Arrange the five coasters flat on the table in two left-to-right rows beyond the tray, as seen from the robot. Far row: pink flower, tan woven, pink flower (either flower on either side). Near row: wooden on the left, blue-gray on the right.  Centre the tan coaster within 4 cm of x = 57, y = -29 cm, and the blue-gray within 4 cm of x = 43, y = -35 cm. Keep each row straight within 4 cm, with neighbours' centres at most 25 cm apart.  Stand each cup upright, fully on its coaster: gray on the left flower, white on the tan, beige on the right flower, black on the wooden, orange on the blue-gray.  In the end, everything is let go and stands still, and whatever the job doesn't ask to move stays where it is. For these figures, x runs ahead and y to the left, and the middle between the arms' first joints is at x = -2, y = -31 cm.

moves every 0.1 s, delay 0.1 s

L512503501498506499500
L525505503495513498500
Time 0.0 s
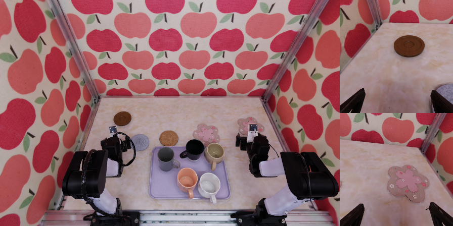C551 R606700380518533593598482487094 L432704376472540587596508527094

L538505505493519498500
L548502508493524497500
L539496509496520498500
L540494509497521498500
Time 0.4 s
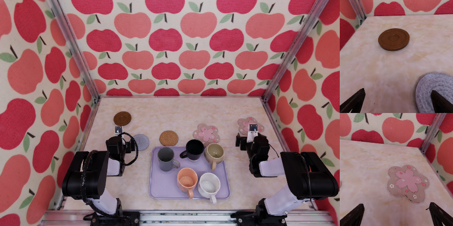C551 R606700380518533593598482487094 L441707377486547587599507512094

L543495508496522499500
L536494508497519499500
L539493508497520499500
L542494508496522499500
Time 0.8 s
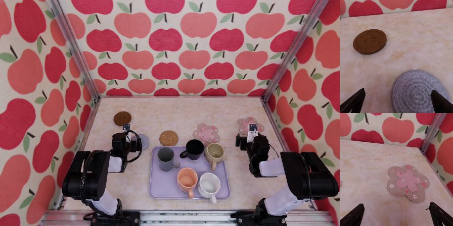C551 R606700380518533593598482487094 L452707379504551586600504493094

L536494507497518500500
L540495507496521500495
L542499505494522500495
L550501506493526501500
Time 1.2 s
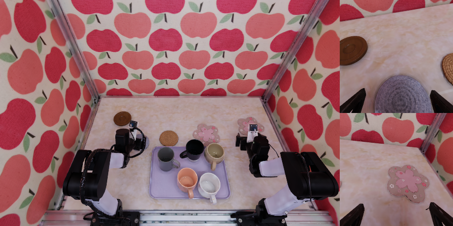C551 R606700380518533593598482487094 L461705382517553583597503477091

L554502505493528501500
L554504503492529501500
L553505502491529502500
L553505501492529502500
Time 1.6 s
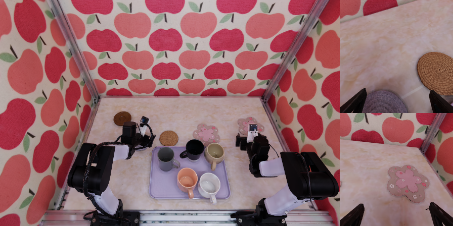C551 R606700380518533593598482487094 L475704385536558573589502454089

L554505499492529503500
L539506495493522502500
L538506494493522502495
L540506494493523503495
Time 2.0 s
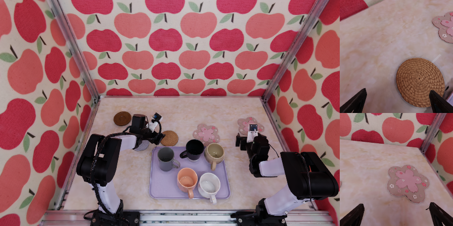C551 R606700380518533593598482487094 L490705388551563558574501433087

L534504495495519502500
L538504494495521502500
L540506492494523503500
L535505495495520502500
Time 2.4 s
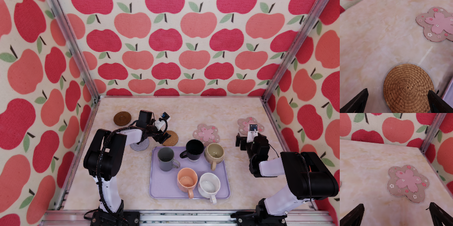C551 R606700380518533593598482487094 L500706390558567546561501421085

L539506492495521502500
L540508488494522503500
L534506491494519502500
L538507489494521503500
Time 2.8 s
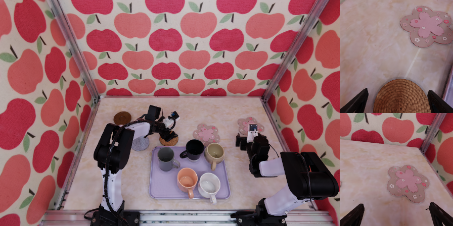C551 R606700380518533593598482487094 L512707391564569534546501411085

L538508487493522504500
L534507489494520503500
L536509486494520503500
L532509484493519503500
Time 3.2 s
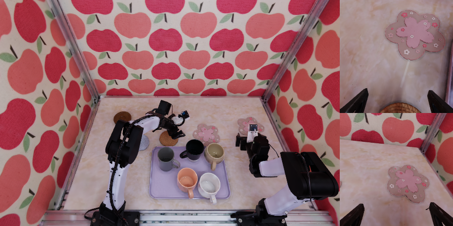C551 R606700380518533593598482487094 L523708392565573522530501405085

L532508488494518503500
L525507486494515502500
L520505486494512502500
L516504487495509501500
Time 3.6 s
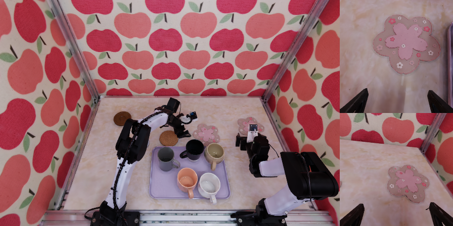C551 R606700380518533593598482487094 L531710392565575513518501402085

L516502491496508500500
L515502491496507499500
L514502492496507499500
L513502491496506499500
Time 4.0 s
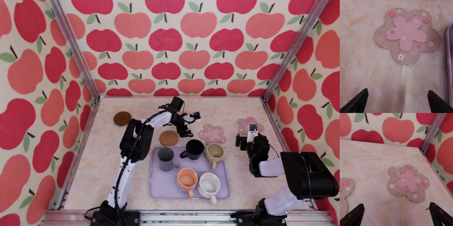C551 R606700380518533593598482487094 L535710393565575511514502401085

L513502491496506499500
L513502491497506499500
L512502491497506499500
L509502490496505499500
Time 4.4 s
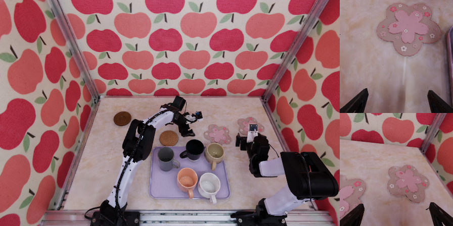C551 R606700380518533593598482487094 L537710394565575510511503401085

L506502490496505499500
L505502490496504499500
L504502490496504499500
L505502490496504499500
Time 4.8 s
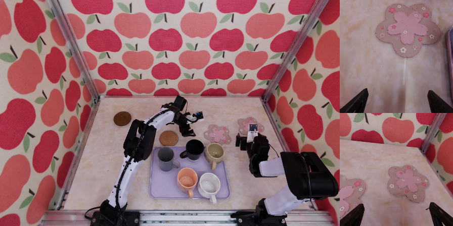C551 R606700380518533593598482487094 L538710394565575509510503401085

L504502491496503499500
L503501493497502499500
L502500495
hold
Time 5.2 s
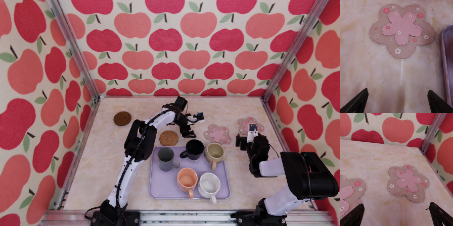C551 R606700380518533593598482487094 L539710392566575504507499400085

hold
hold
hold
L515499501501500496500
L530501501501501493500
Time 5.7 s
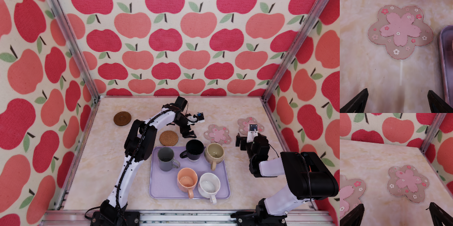C551 R606700380518533593598482487094 L539710391566575504507499400085

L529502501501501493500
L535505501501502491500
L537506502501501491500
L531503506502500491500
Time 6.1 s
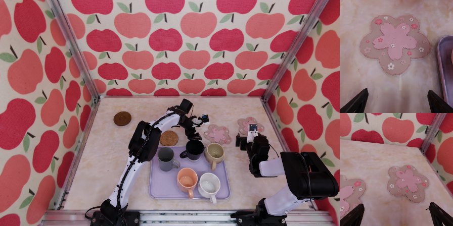C551 R606700380518533593598482487094 L549713390571570501503499400085

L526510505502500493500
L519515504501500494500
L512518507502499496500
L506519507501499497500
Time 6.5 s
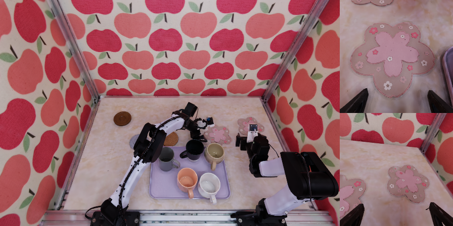C551 R606700380518533593598482487094 L555719389574567500501498400085

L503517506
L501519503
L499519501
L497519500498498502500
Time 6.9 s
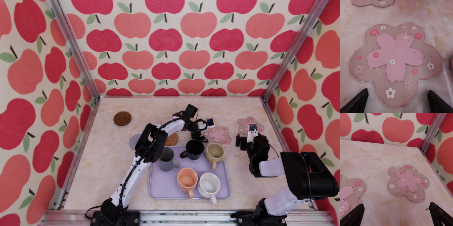C551 R606700380518533593598482487094 L557720391577564501500501400085

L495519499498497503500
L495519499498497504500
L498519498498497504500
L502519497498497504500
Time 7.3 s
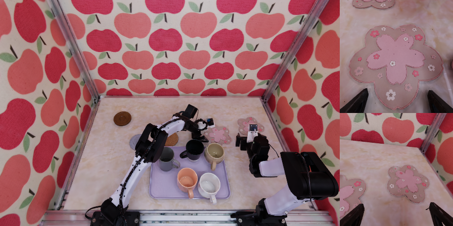C551 R606700380518533593598482487094 L558720391577563501501501400085

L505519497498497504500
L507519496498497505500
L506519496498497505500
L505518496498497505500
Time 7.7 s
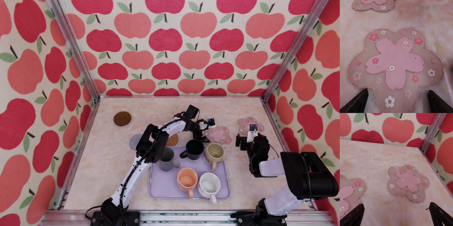C551 R606700380518533593598482487094 L561720390578562501501501400085

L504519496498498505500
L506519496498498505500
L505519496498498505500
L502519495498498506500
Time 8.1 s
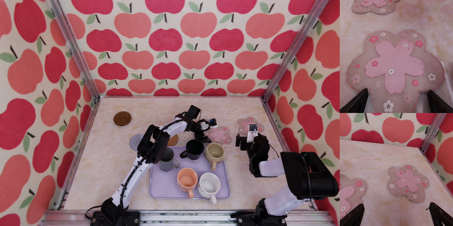C551 R606700380518533593598482487094 L562720390579562502501502400085

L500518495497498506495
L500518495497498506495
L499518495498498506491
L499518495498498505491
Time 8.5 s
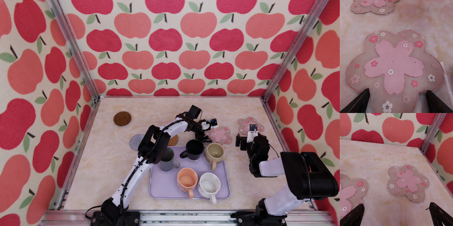C551 R606700380518533593598482487094 L563720390578562501501501400078

L498518496498498505491
L498518496498498505491
L497518497498498505491
L496517497498498505491
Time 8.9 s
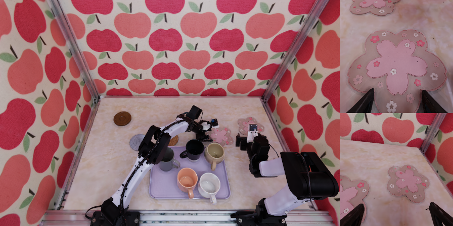C551 R606700380518533593598482487094 L564720390578562502501501400067

L495517497498498505495
L495516497498499505495
L495516496498499504495
L495515496498499504506
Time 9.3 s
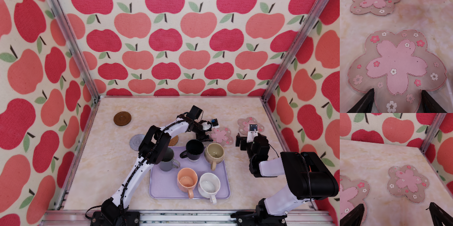C551 R606700380518533593598482487094 L564720390578563502502501400066

L495514496498499504500
L495513496498499504500
L500500500500500500500
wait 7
L499490503499500502500
L498480507497500503500
L493467512498498503500
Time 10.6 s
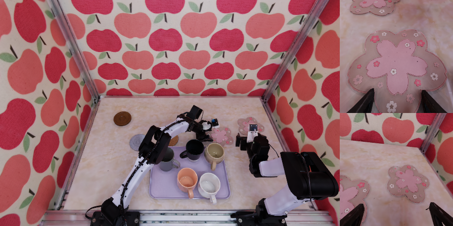C551 R606700380518533593598482487094 L564719390577563501501500400067

L487456516500495501500
L475454519502492500500
L466452523504490499500
L454452525504487499500
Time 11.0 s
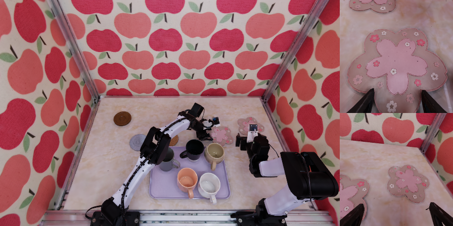C551 R606700380518533593598482487094 L562719390573568500503497400067

L447452530505486498500
L453453531507487496500
L457455532508489495500
L459456531508491494500
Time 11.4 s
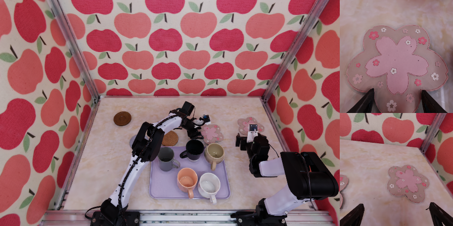C551 R606700380518533593598482487094 L547718394569572506515494401067

L458456530508492495500
L454457532507493495500
L451457534507493495500
L459457529507494495500
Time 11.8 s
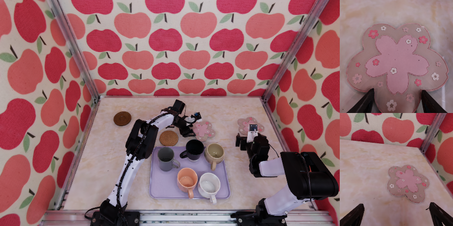C551 R606700380518533593598482487094 L535719399568572510521494402067

L460458528507495496500
L460458527507495496500
L457458529506495496500
L451458533506494496500
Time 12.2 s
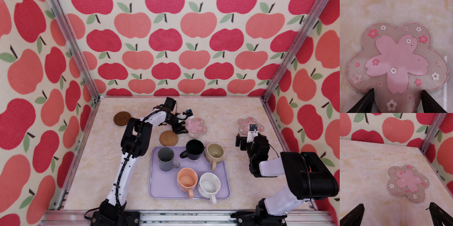C551 R606700380518533593598482487094 L525719404568572512524494403067

L447459536507493496500
L451461535508495496500
L457463530509497495500
L460465526509498495500
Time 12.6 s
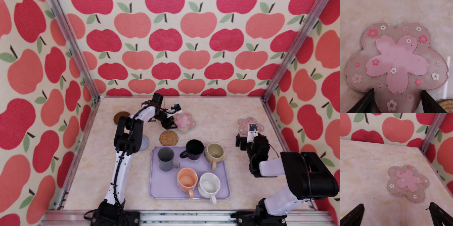C551 R606700380518533593598482487094 L508716412565574518533494406066

L460470523508499494500
L459470521508499494500
L456469521508499493500
L456467518508499493500
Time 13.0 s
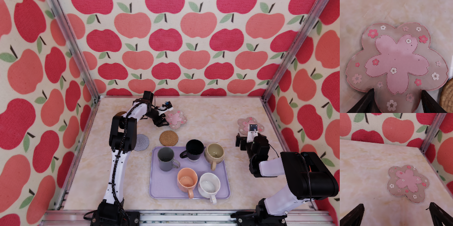C551 R606700380518533593598482487094 L494717416563575521538495408066

L457466517509499492500
L459466515509499492500
L462466514509499492500
L476466512509501493500
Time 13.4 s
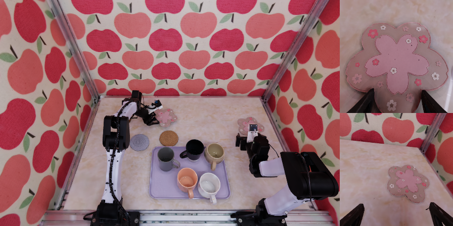C551 R606700380518533593598482487094 L480717418562575524542495410066

L480467513509501493500
L483467513510501493500
L483468513510501492500
L485468512510501492500
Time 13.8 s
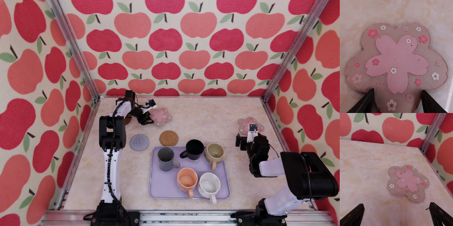C551 R606700380518533593598482487094 L474717419561575526543496410066

L485472512509500493500
L489474511509500493500
L493476511508501493500
L495477510509501493500
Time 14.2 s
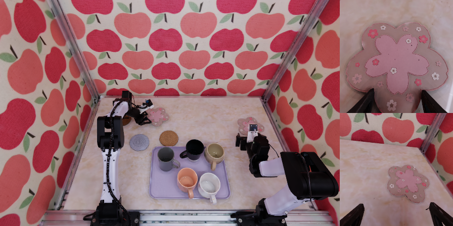C551 R606700380518533593598482487094 L470718420561575527545496411066

L494479510508501493500
L493480510508501493500
L493480510508501493500
L493480510508500494500
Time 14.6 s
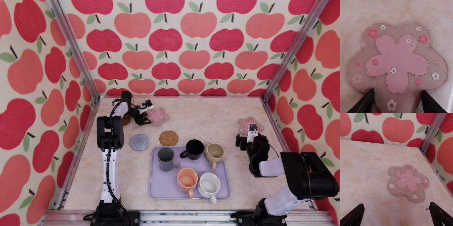C551 R606700380518533593598482487094 L470719420562573527544496410066

L493480510507500495500
L494480509507500495500
L494479509507500495500
L494479509507500495500
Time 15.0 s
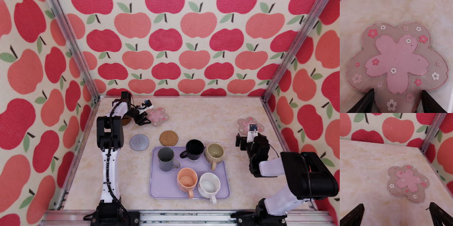C551 R606700380518533593598482487094 L470719420563573527544496410066

L494479509507500495500
L495480508506500495500
L499481506505501496500
L502483504505501497500
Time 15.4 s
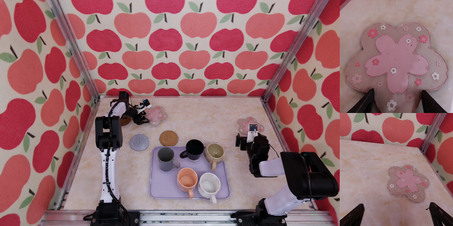C551 R606700380518533593598482487094 L467718421564571530545497411066

L504485503504501498500
L503487503503501499500
L502489501
L501490501
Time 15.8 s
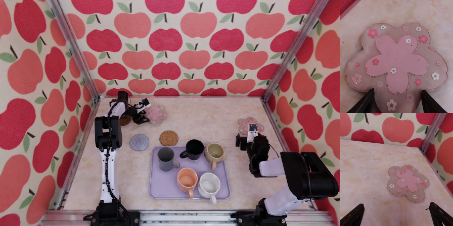C551 R606700380518533593598482487094 L468717422566569531544497410066

L500490501
L500490501
L500491501
L500494501
L499498501
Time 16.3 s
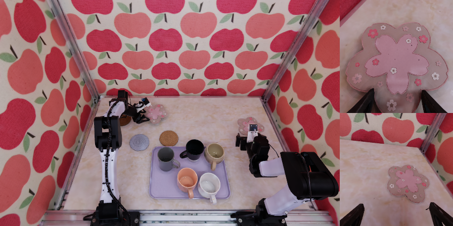C551 R606700380518533593598482487094 L468714422566568531544499410066

hold
L500502500
L500503500
L499503500
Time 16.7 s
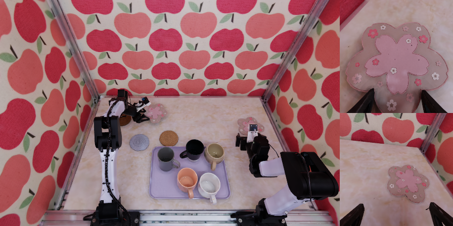C551 R606700380518533593598482487094 L468714422566568532544499410066

L499503500
L499503500
L500503500
L500508501501500501500
L500513502
L499519501
L499525498499500500500
L499526496
L499524495497500500500
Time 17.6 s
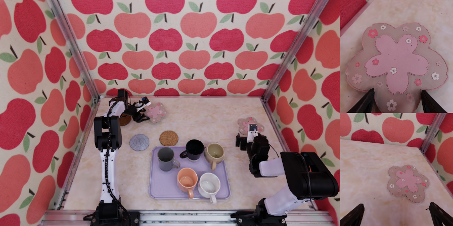C551 R606700380518533593598482487094 L468714423566568534544502410066

L500522495497500500516
L500523495496500500516
L500523494496500500511
L500523494496500500500
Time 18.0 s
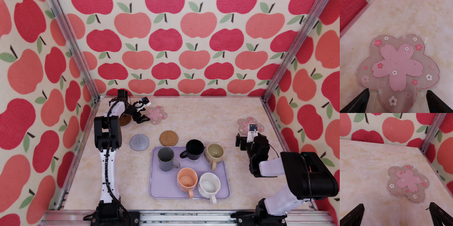C551 R606700380518533593598482487094 L468714424566567534544503410082

L500522493496500500500
L500518495496500500500
L497503493496500500500
L494486492497500500500
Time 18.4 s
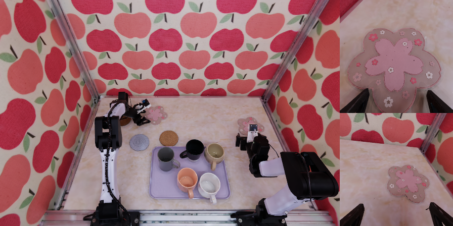C551 R606700380518533593598482487094 L468719422566568532544499410082

L496472487499503501500
L499462483500505502500
L507459473501508503495
L516457465502511504495
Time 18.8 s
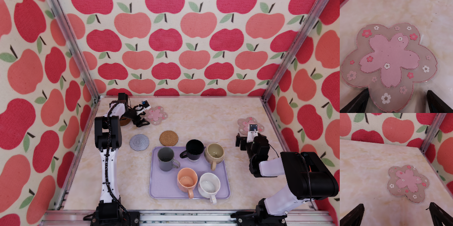C551 R606700380518533593598482487094 L468718419566570528541497409081

L520461462503512504500
L524467462504513505493
L526475460503514505495
L524479458502514506500
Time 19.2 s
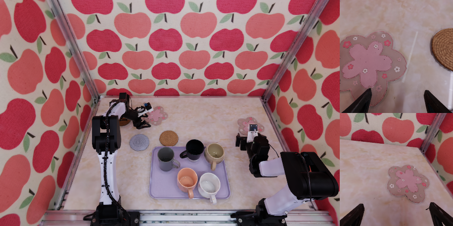C551 R606700380518533593598482487094 L473712408567571520531498405074

L514481471503510505500
L513484472503509505495
L512487472504509505495
L514489470503509506500
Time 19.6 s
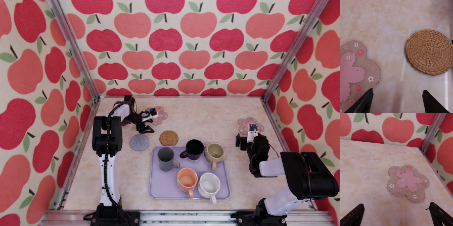C551 R606700380518533593598482487094 L479712396568573511519497402068

L515487475504509505500
L509485486505506505500
L505487489505504504500
L503489490504503504500
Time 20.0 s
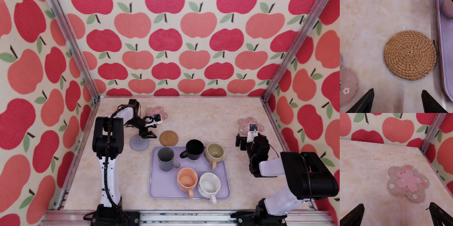C551 R606700380518533593598482487094 L484712389567574506511498401068

L504490489503503503500
L505490491503503503500
L504489492503502503500
L503489493503502503500
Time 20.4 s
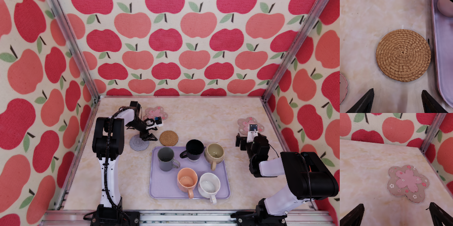C551 R606700380518533593598482487094 L485714386566575504509497400068

L503488493503502503500
L503488494503502503500
L502487495503502503500
L501486497503501503500
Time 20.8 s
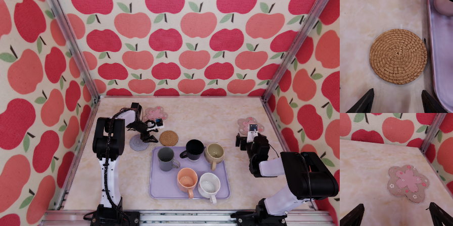C551 R606700380518533593598482487094 L486715384566575502507497400068

L500485498504501502500
L500485499503500502500
L500485499503500502500
L500485499503500502500
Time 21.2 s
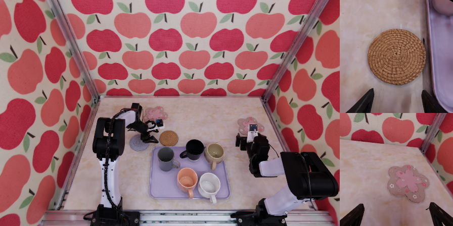C551 R606700380518533593598482487094 L486715384566575503507497400068

L500487499503500502500
L500493498
L500500497
L499504497
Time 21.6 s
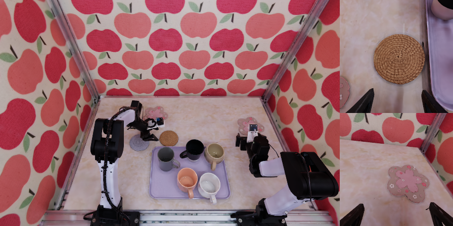C551 R606700380518533593598482487094 L487711384565576506506502400068

L499504498
L500502499
L500502499
hold
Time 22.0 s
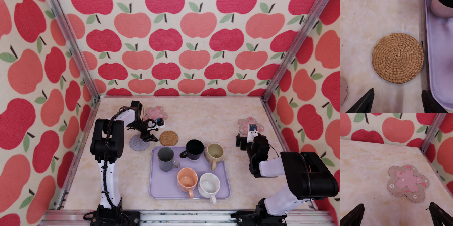C551 R606700380518533593598482487094 L486711383564577505507501400068

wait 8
L501511501
L503523503
L503529503
L502531502
L501525502
L501521504501500499500
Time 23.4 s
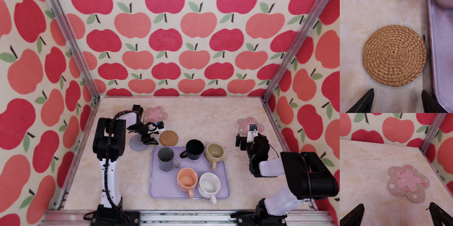C551 R606700380518533593598482487094 L487720382564577503507498400068

L501516505
L501514503
L500513501
L499515499
